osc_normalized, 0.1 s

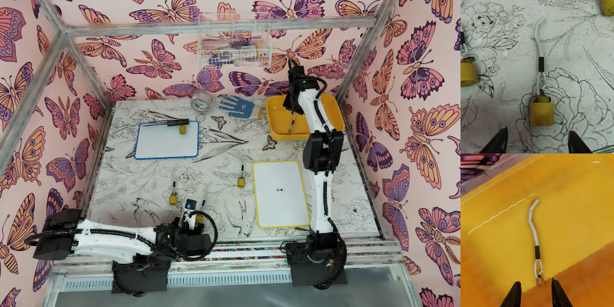R 568 -314 122, 38 -22 -90, -48 -88 1, 27. L 108 122 72, 64 -17 -75, -28 -96 -2, 56. Camera -150 -9 974, 51 -1 -86, -4 -100 -1

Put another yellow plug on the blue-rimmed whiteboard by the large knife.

[0.000, 0.000, 0.000, 0.000, 0.000, 0.000, 0.39, 0.016, -0.020, -0.044, -0.016, -0.003, 0.013, -0.20]
